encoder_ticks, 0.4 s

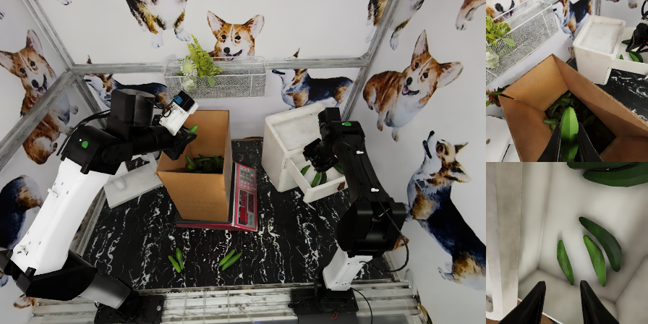R joints -4 98 102 -73 -3 56, 387 -312 237, 36 3 -93, -79 -53 -32, 41. L joints -32 90 121 -63 3 16, 333 81 443, 68 -50 -53, -68 -71 -21, 17. Camera -122 -47 854, 65 -2 -76, -4 -100 -1
2006,3162,3204,1223,2012,2686,41,1688,3068,3422,1326,2087,2233,17

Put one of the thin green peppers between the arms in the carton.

2009,3166,3184,1263,2015,2693,42,1688,3068,3422,1325,2087,2233,39
